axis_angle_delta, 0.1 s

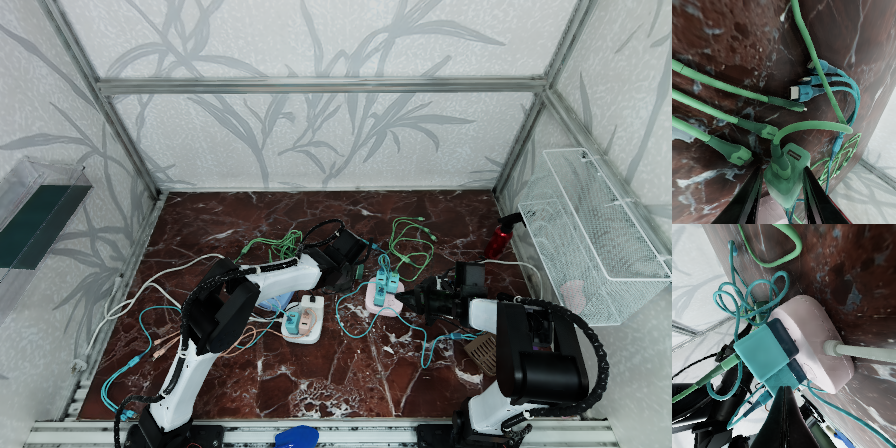R 312 -195 69, 40 79 -46, -58 -18 -80, 1. L 409 -70 28, 50 -25 -83, 79 -24 56, 36. Camera -130 -42 889, 64 1 -77, 0 -100 -1

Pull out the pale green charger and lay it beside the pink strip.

right position: 0.0 0.0 0.0; rotation: 0.45 -0.52 -0.72 0.2; gripper: 0.2
left position: -0.3 0.1 1.7; rotation: -0.62 -0.76 0.19 2.7; gripper: 3.3
